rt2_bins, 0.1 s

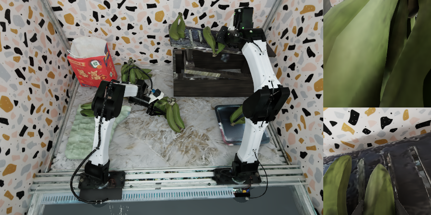R 562 -265 344, 82 7 -56, -15 -93 -34, 35. L 350 11 51, -30 -92 -27, -95 27 12, 61. Camera -179 46 851, 56 -2 -83, -3 -100 0

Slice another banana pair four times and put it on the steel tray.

0 129 121 138 125 119 124 178 128 128 128 128 128 128 107
